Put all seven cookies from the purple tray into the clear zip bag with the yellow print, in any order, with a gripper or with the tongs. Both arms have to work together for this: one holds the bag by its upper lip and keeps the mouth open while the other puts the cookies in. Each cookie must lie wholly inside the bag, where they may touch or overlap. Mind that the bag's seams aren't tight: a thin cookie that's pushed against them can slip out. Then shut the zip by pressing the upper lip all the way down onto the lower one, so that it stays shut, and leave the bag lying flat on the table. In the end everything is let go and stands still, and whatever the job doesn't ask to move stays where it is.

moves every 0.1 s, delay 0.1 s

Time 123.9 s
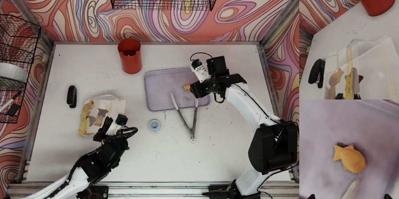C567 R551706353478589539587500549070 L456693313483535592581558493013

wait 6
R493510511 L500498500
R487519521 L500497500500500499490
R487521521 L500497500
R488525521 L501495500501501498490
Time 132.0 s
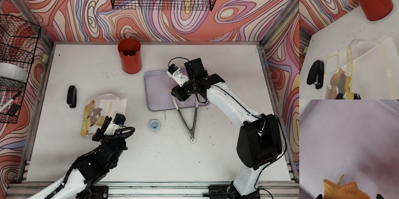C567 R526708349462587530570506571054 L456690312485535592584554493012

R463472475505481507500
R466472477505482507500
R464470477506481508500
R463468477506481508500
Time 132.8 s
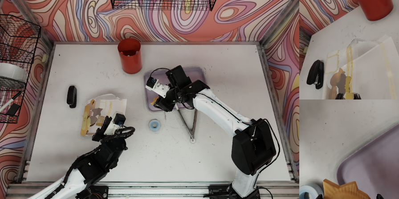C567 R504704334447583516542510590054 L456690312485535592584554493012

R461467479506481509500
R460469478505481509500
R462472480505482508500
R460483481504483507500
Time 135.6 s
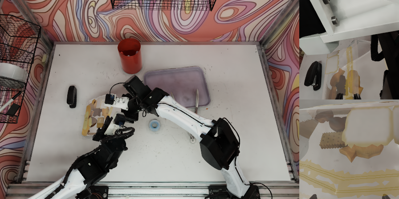C567 R466703320434575498505508600065 L457690312486535593585553493012

R534469501502500501495
R523473493502497502495 L503501500
R516475488502496502495 L504501500
R514475488501496502495 L504501500
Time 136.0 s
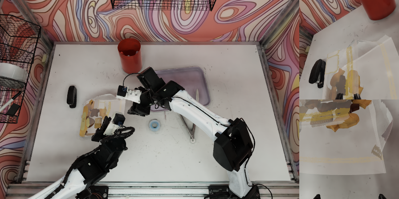C567 R477697325435576501510507599058 L456690312484535592584554494012

R513474489501496503495 L504501500
R512473490501496503495 L504501500
R512473491502497504495 L503501500
R512473491502497504495 L503501500
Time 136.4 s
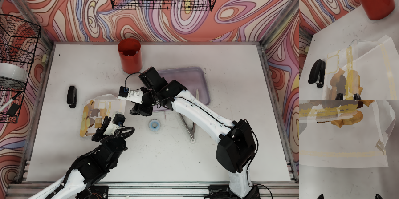C567 R479696323436577500510507599051 L456690312484535592584554494012

R511473491502497505495 L502500500
R510475491501496504495
R508479491501496504495
R506481491501496504495
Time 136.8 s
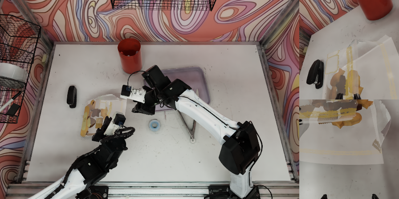C567 R481693323436577501510507599044 L456690312485536592584554493012

R503480491501496504495
R503480491501497505495
R503480492501497505495
R502479493502497505495
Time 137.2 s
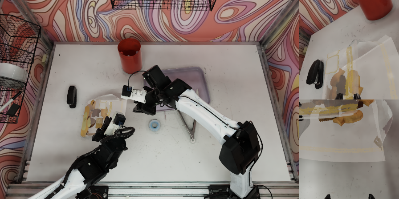C567 R482693323436577500509508599038 L456690312485536592584554493012

R502481494502497504495
R502489495501498503495
R501498497
R501505499
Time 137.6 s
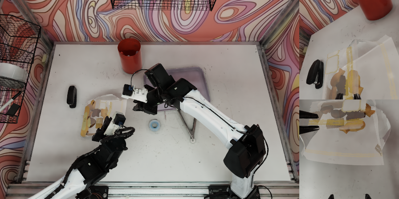C567 R482687321433574500506506600031 L456690312485536592584554493012

R500505501
R500504501
R500504501
R500504501
R500504501
R499504501
R499504501
R499504501
R500504501
R500504501
R500503501
R499503501
R499503501
R499502501
hold
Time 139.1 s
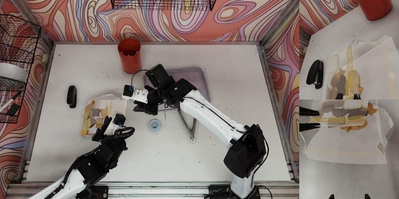C567 R482688321433574499506507600031 L456690312486535592584553493012

hold
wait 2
L508512500500500508490
L517524500500501516490
L521533500500500523490
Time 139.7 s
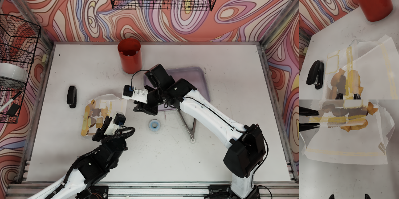C567 R482688321433574499506507600031 L458691312485534593583555493012

L518536499500500526490
L512532498502498525490
L510528498504498523490
R499504500501501497495 L510528497504499524490
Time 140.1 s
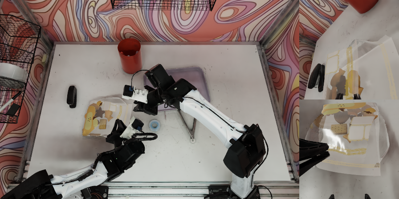C567 R482688321433574499506507600031 L465702312478530593565575491012

R499509500501502494495 L509526497504499524490
R499514501500504491495 L505515498504498517490
R498515500500504490495 L501505499503498510490
R498515498500505490495 L500497500502499506533
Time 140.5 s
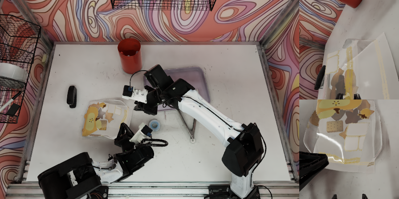C567 R483691322437577501509505599025 L469711312472523593547588492012

R498514497500505489495 L500496500501499507533
R499513497500505489495 L500499499499500509524
R499514498500505489495 L501501499498501510500
R501515498500505489495 L510504495496502514500
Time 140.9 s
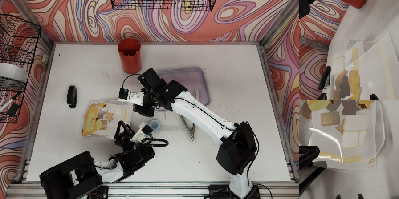C567 R481696322444583504512504599018 L469710312471520593545589495044

R501515498499506489495 L518506492494504519500
R500514498499506489495 L522506485491504520500
R500514498500506489495 L516507479489503520500
R501514497500505488495 L508505472488502518500
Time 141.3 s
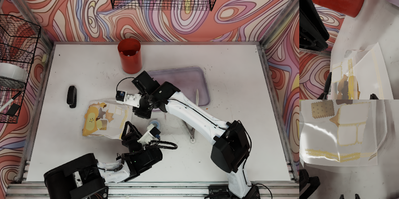C567 R481701322453588506517503599011 L477708310474521594537592490044

R501515497500505488495 L500504467487502517500
R502510497500504491495 L493500460486503515500
R503505497499503494500 L489496457484505513500
R504500497499502496500 L488493457484505511500
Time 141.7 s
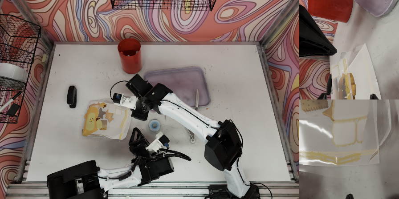C567 R480706322461592507520501598000 L484706301478528594530593479044

R502498498500502498500 L485493469488502509500
R501499498 L487493475489501508500
R501500497500501498507 L487495478490501508500
R501500497 L490494477490502507500
